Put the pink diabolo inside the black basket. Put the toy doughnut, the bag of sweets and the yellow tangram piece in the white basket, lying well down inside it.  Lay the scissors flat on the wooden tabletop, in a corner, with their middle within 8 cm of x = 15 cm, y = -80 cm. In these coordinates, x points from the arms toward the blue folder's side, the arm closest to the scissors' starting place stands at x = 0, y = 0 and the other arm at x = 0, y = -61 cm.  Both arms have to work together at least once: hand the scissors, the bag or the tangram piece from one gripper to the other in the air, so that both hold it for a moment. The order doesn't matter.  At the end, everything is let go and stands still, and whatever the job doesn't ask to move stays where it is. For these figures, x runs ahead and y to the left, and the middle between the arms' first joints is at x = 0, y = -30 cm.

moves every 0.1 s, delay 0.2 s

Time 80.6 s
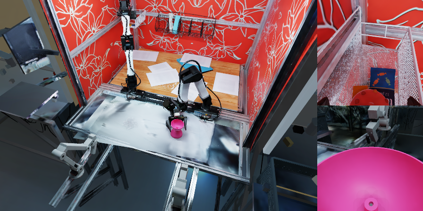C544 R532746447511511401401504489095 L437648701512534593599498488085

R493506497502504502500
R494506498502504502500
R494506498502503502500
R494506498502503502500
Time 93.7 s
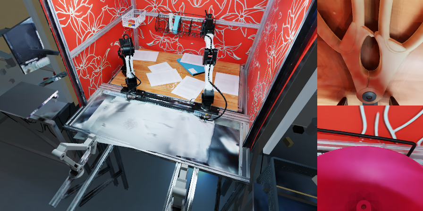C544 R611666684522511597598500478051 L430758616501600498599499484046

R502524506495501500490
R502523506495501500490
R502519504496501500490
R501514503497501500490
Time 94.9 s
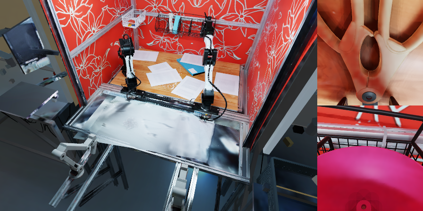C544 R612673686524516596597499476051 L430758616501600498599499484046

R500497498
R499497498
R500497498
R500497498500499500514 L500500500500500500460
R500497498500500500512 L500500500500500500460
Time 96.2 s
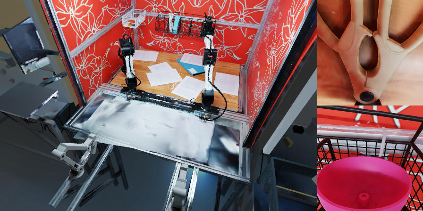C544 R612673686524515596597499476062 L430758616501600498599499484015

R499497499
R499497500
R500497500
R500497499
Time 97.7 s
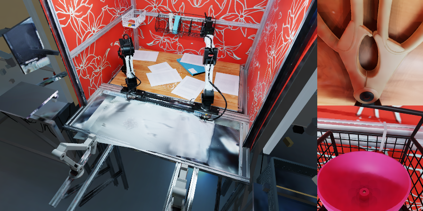C544 R612674683523519596597499477062 L430758616501600497599498484015

R493488472505501500500 L505461511507504499490
R491486467505501500500 L510457516510507499490
R484489462506498500500 L520455520514512496490
R480491459506496500500 L530455523517516493490
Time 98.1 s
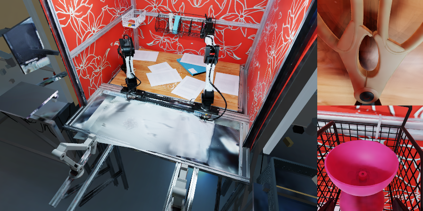C544 R610674675522520595597498477062 L430752615502600496599498483015

R472498456506491500500 L542455526521522489490
R465503456507485501500 L551455529524525487490
R455510454507478501500 L563455532527530483490
R449515454507473502500 L572454533530533480490
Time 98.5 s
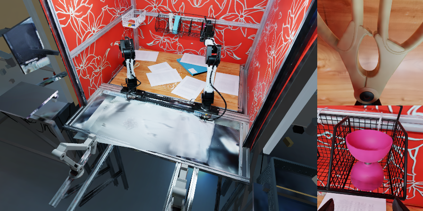C544 R605673659518519597598499482062 L439741619508599508595495468015

R441520452507466502494 L579453530531535476490
R435524450508460502494 L584450529533535473490
R433528446508455503494 L589448521532535470490
R434530443508453503500 L592448514531536467490
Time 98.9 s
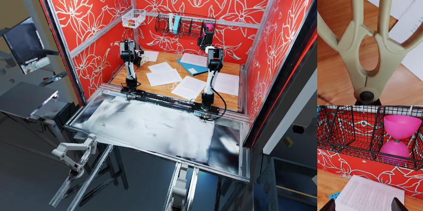C544 R588681638487515598599502513057 L461732624534592522576487436015

R438531437508451503500 L594448502528536465490
R444531432508450503500 L594448493525536463490
R452530431507452503495 L592445485523535462490
R456529431507453503495 L590442479521534460490
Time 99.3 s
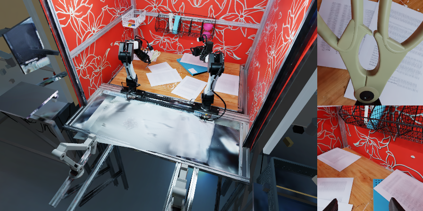C544 R570692619444509582583505556054 L487724624565573521546484413015

R464526437506458503495 L584442473518532460490
R471525443505462503500 L579442468515531461490
R479523453503469502500 L571444465512528462490
R485526461500474502500 L564445463510527464490
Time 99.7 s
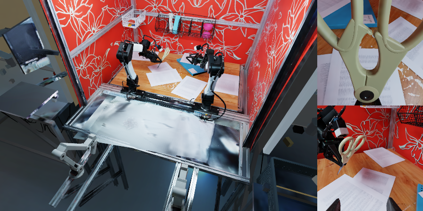C544 R559698602417503556556502583048 L509717617586551507516485403015

R492523476496483502500 L554447463508524466490
R497520488494490501500 L547447464508522468490
R500517496493496501500 L537450468508519472490
R501517501491499502500 L529452471508516474490
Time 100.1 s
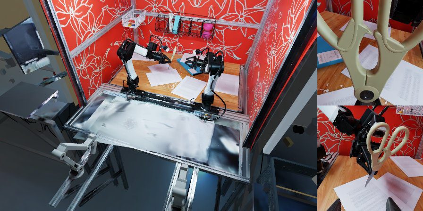C544 R554700590406499534534495594048 L528711605595527486490485402015

R502517503491500502500 L521456476508513478490
R502518503490500502500 L516461478507511480490
R502517503490501501500 L509466485507508484490
R501511502493501501500 L504472490507506487490
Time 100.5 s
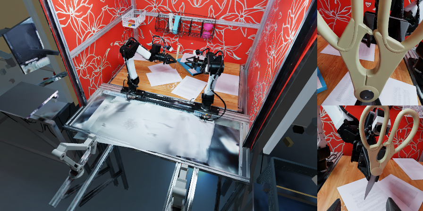C544 R554700589405498531531494595048 L537705598596512473475487404015

R501506501495501501500 L501475493507504490490
R501504501 L501479494507503491490
R501503501 L501481494507503492490
L501481494507503492490
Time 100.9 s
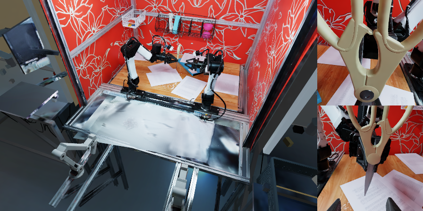C544 R554704589405499531531501595048 L539702596595506470471489405015

L500483495506502493490
L500485497505502494490
L500488498504501496490
L500492499503500497490
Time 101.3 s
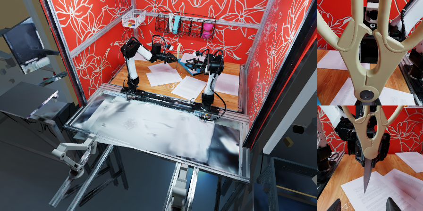C544 R554704589405499531531502595047 L539700595595504468469492405015

L500494500
L500494501
L500496501
L500497501
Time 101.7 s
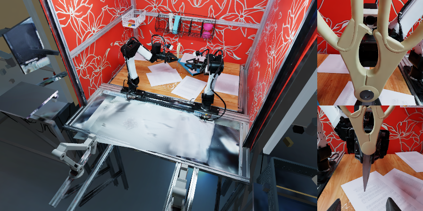C544 R554704589405499532531503595047 L539699595594502467467495406015

L500497501
L500498501
hold
hold
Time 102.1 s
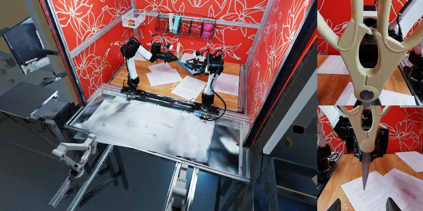C544 R554704590405500532532503595047 L539698594594502467467496406015

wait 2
R494500502
R489501505
R480502508501500499500
R472501511
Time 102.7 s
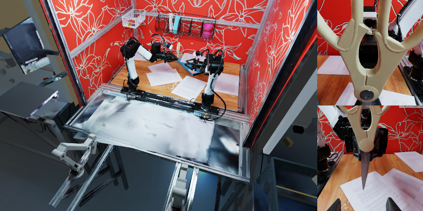C544 R554704590405500532532503595047 L539698594594502467467496406015

R468499513
R468497517503500498500
R473494517504501498500
R477492515505502499500
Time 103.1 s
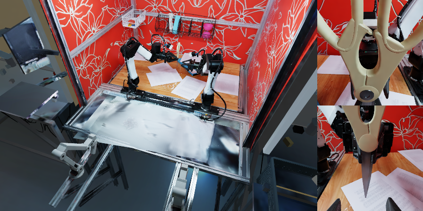C544 R546707592405501531531506595047 L539698594594502467467496406015

R484494511504502499500
R487494509503501499500
R492491507504500500500
R494491506505500500500
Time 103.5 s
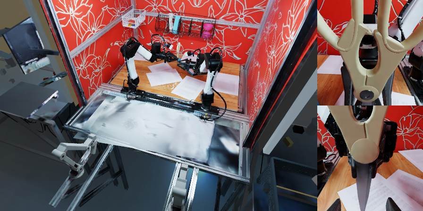C544 R539708595405502532532505595047 L539698594594502467467496406015

R495493504504500500500
R495492502504499500500
R495490501505499500500
R495490501505498500500
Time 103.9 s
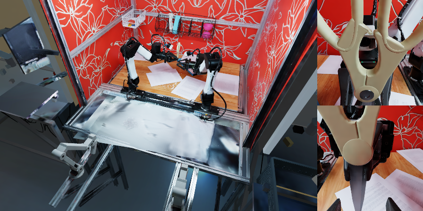C544 R539708596406503533533506594047 L539698594594502467467496406015

R496491501505499500500
R498492501504499500500
R499496500
R499498500
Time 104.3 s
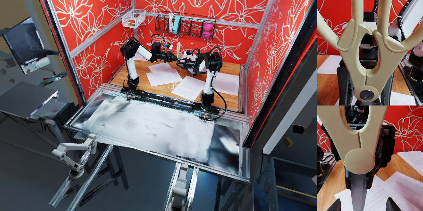C544 R538707596405502532532503595047 L539698594595502467467496406015

hold
R500499499501500500460
R500499499500500500460
R500500499500500500472
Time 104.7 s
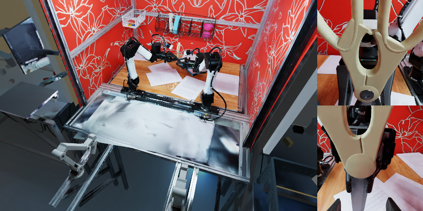C544 R537706597405501532532502595028 L539698594595502467467496406015

R501500501500501500488 L500500498
R501500501500501500488 L500500498
R501500501500501500488
hold
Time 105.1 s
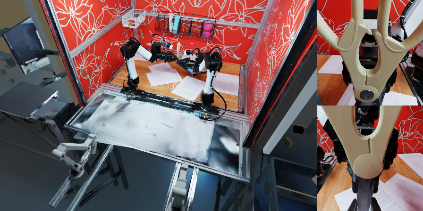C544 R537706596405501531531502595013 L539698595595502469469496405015

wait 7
L500500499500501500526
L500501499500501500526
L500501499500501500521
R499500497 L500504501
R499500496 L500504503
R499500496 L501504503
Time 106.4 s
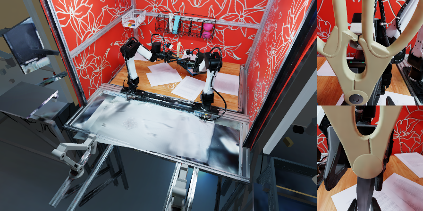C544 R538706597406501534534502594013 L539697594594501466466497406039

R499500496 L501504503
R499500497 L500504502
R499500497 L500504502
R500500498 L500504502
L500504501
L500504501
L500504500
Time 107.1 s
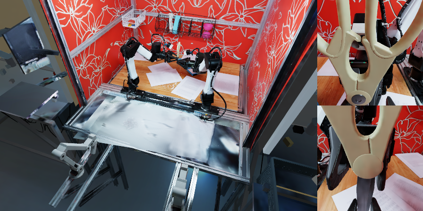C544 R537706597406501533533502594013 L539697594594501467467498406039

L499504500
L499504500
L500502500
hold
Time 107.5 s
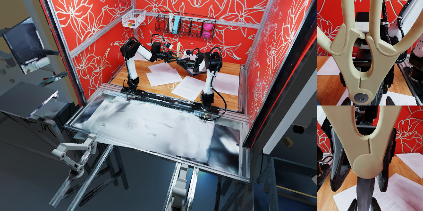C544 R537706597405501533533502595013 L539697594594501467467497406039

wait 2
R502500499 L496500502
R505500498 L491500503
R512501498498502499490 L484499506500498500500
R519503498497504498490 L479497509500496499500
R530506499494509496490 L472491514501491497511
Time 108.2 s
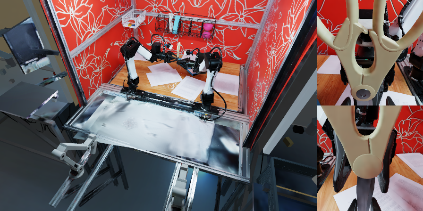C544 R538706596405501532532502595013 L538698595595502468468496405039

R536511499492513494490 L468484517502488495511
R545518499487518492490 L464480524502481493519
R552524500483523490490 L463477529503476492514
R559531498478528489490 L463476533503470491523
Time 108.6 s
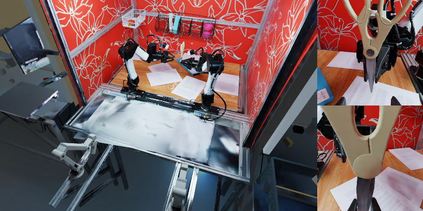C544 R547705595409505541541503591013 L530698600598501478478495402053

R563536494474530489490 L464474537503466490516
R565541487471533490490 L468475535502466490519
R567544482468534491490 L470477534502468490511
R566544475467536493490 L474481530501472492512
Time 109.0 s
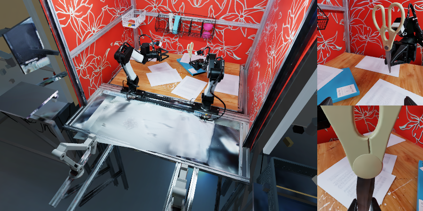C544 R567708595426520564567509574013 L519693609600494507507498400081

R565544470466536494490 L476484526501475493507
R561541465466537496490 L483487518501483495500
R559538462466537497490 L489491512501489497500
R554534458467537499490 L493495508500494498500
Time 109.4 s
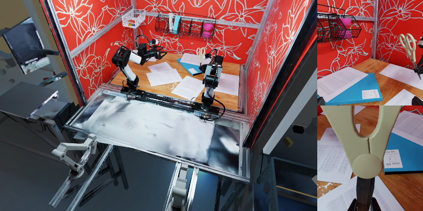C544 R588718588457545578590519539013 L513689616594487531531498405095

R552529456468538501490 L495496505500496499500
R547525453469539503490 L495496503500497499500
R544523450470539504490 L496496503
R538523448470540506490 L496497502
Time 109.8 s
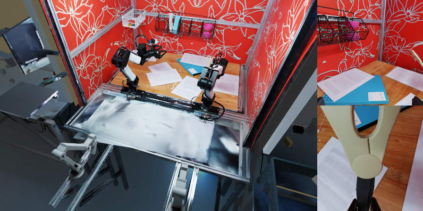C544 R605729576486569571597523496013 L511688618592486536537498407095

R533522446471540507490 L498497500
R526521445471540509490
R522521444472540510490
R517521444472540512490
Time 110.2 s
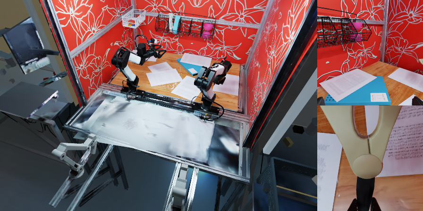C544 R616736560506587550586520453013 L510688619591486538539498408095

R512521444473541514490
R507520449476538514490
R503519454478534513490
R500520463483527511490
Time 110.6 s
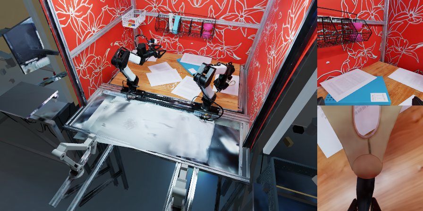C544 R621744544509597522558512420013 L510688619591486539539498408095

R497523469485522509490
R495524478489515507490
R495525484491510505490
R498521490494506503490
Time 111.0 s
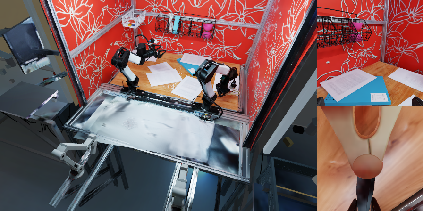C544 R621749534503600506534505406013 L510688619591486539539497408095

R501518493496504502490
R501513494496503501490
R500510495497502501490
R499507495496502502490
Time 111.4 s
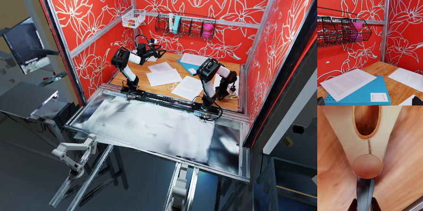C544 R621755533501600503529502404013 L510688619591486539539497408095

R498506494496502502490
R497505493496502503490
R496504493496501503490
R495504493496501503490
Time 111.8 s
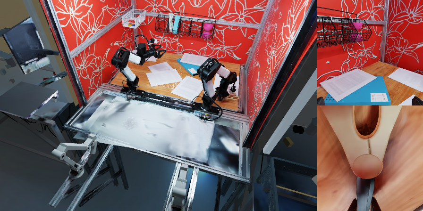C544 R622756533502600503529503404013 L510688619591486539539497408095

R495504492495501503490
R495503493496501503490
R496502494497501502490
R497501496
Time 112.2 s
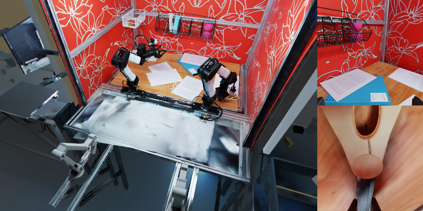C544 R621757532501600502528502404013 L510688619591486539539497408095

R497501497
R498500498
hold
hold
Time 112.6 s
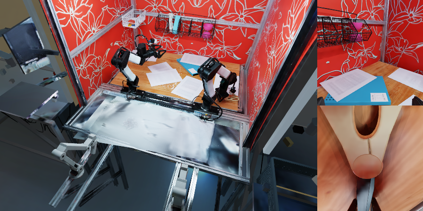C544 R621757531500600500528500404013 L510688619591486539539497408095

hold
R501500501500500500528
R501500501500500500528
R501500501500500500522
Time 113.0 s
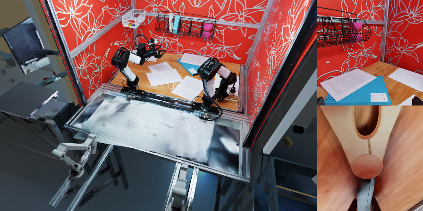C544 R620757531499600500528500404015 L510688619591486539539497408095

hold
hold
hold
hold
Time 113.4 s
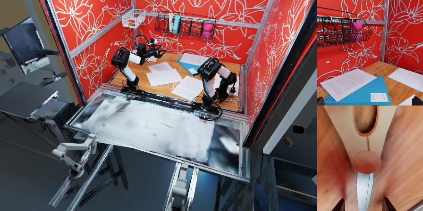C544 R620758531499600499527499404039 L510688619591486539539497408095

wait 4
R501494501
R500489501
R503476502500500500507
R505465502500500500507
R509451502500500500522
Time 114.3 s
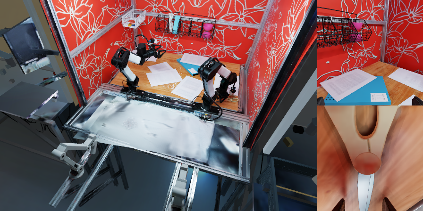C544 R621756531500600500527500404041 L510688619591486539539497408095

R510444500499500501519
R512440499498500502531
R511441498498499504521
R506453496496498506522
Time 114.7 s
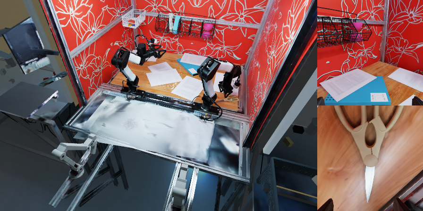C544 R627741535504600502526501403068 L510688619591486539539497408095

R501464494496497506512
R494481493496497506506
R491491492497497505500
R491498493497497504500
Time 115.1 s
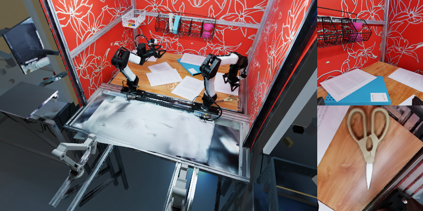C544 R633725536504600502525501403095 L510688619591486539539497408095

R494498495498498503500
R497498497499498502500
R498498497
R499498498
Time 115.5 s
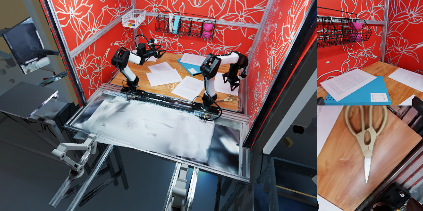C544 R632724535501600500525500403095 L510688619591486539539497408095

hold
hold
hold
hold
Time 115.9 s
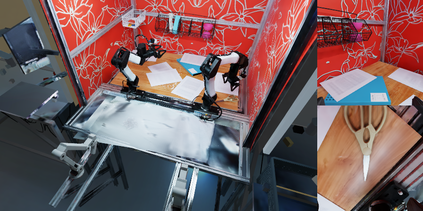C544 R631724534500600500527500404095 L510688619591486539539497408095

hold
hold
hold
hold
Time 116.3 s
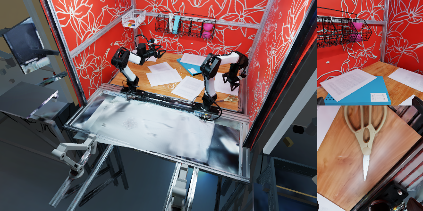C544 R631724534500600500527500404095 L510688619591486539539497408095

hold
hold
hold
hold
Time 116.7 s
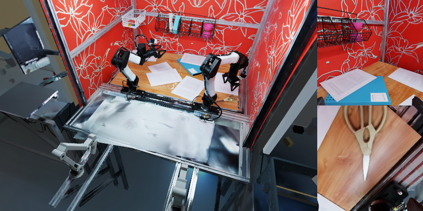C544 R631724534500600500527500404095 L510688619591486539539497408095

hold
hold
hold
hold
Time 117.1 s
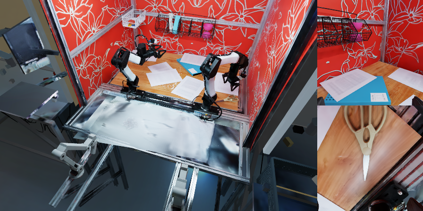C544 R631724534500600500527500404095 L510688619591486539539497408095

done
